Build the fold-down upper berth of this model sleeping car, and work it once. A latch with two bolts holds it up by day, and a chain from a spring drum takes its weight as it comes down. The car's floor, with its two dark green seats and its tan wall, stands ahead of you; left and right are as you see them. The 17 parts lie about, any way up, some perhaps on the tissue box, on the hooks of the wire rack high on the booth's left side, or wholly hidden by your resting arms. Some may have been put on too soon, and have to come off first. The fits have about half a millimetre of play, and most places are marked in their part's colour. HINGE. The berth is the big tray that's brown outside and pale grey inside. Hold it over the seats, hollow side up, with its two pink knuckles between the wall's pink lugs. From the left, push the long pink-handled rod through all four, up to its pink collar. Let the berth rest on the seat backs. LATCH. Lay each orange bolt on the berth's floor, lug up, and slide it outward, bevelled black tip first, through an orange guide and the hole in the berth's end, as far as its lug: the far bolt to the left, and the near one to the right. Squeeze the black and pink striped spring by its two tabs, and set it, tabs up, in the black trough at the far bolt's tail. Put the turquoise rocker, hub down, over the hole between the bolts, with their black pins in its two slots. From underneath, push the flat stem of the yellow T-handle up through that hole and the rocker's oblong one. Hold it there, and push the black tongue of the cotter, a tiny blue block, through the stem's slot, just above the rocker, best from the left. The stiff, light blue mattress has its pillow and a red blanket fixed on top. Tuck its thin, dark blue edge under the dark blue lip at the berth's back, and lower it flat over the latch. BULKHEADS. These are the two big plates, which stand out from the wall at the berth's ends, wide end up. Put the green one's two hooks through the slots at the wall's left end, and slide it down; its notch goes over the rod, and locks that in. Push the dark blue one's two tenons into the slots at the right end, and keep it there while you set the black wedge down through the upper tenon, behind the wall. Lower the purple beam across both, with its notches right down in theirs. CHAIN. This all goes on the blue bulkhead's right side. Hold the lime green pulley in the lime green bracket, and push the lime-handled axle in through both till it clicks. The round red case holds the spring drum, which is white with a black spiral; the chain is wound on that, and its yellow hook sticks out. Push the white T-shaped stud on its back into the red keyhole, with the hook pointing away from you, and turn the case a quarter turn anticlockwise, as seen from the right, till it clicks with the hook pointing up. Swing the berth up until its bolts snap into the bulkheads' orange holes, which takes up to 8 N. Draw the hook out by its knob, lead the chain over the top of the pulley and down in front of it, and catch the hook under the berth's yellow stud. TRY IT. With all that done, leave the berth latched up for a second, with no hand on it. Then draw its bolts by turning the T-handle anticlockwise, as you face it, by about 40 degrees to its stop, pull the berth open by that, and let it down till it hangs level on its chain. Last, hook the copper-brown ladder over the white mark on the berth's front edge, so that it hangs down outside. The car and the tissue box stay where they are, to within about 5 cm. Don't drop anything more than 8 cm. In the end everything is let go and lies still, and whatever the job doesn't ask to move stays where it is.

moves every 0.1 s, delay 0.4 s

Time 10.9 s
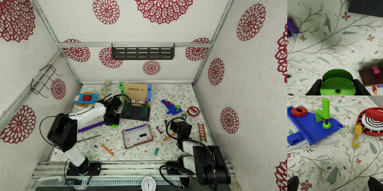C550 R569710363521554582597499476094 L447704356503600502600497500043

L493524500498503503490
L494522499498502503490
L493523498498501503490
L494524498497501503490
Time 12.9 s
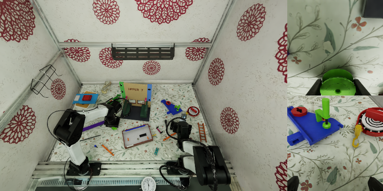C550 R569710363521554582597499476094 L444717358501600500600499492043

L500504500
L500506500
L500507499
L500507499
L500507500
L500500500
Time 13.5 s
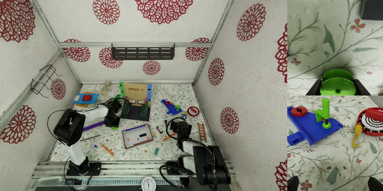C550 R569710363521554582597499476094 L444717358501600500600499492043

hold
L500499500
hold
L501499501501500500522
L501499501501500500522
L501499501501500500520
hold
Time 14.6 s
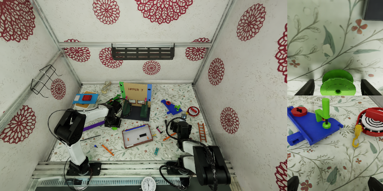C550 R569710363521554582597499476094 L444718358501600500600499492064

L500466500
L501457502
L501464501
L500477498
L499489496
L499492497
L500492499
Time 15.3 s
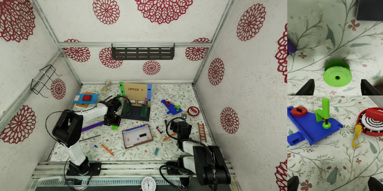C550 R569710363521554582597499476094 L445711359501600501600499492064

L501492500
L502492501
L502493502
L501495502
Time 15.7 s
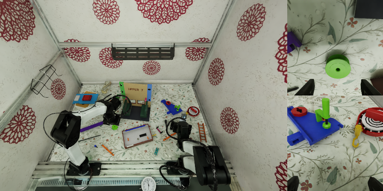C550 R569710363521554582597499476094 L444708358500600500600500492064

L501498501
hold
hold
hold
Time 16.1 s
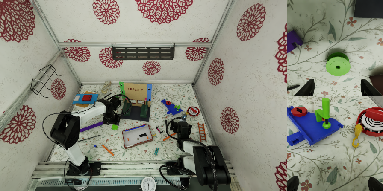C550 R569710363521554582597499476094 L444707358500600501600500492064

L487500494500508499476
L473500488501516498476
L474501487501515499488
L470503485501519499500
L470506484502524498500
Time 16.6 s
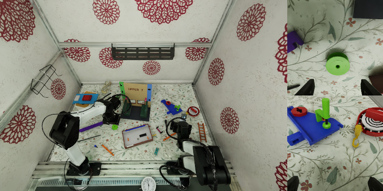C550 R569710363521554582597499476094 L444706358501600501600499491058

L475508485500520499500
L472505485501522498500
L471505485502526498500
L476506485501521498500
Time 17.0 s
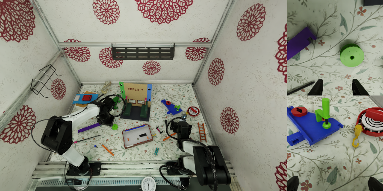C550 R569710363521554582597499476094 L435705355502600504597499478040

L474505484501523498500
L473506484501527497500
L478507484500522497500
L475506483500524498500
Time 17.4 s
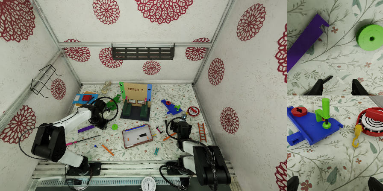C550 R569710363521554582597499476094 L425705350503600505592499460040

L474506482500527497500
L480507483499522497500
L477507481500525497500
L476506479500528496500
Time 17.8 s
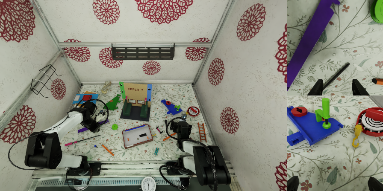C550 R569710363521554582597499476094 L415704347504600507583500444040

L481507481499523496500
L482506481499524496500
L486507482499525495500
L483507481499523495500
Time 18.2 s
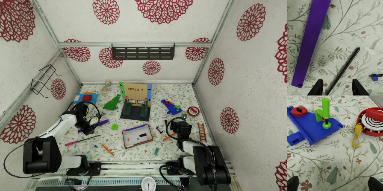C550 R569710363521554582597499476094 L406704343506599508571502429040

L492507485499518495500
L497506487499517495500
L498506488499515495500
L496506488499513495500
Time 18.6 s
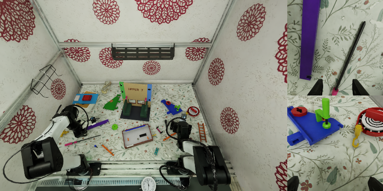C550 R569710363521554582597499476094 L396704339507599508557503418040

L498506489499512495500
L500506490499510494500
L500506491499509494500
L500506492499509494500
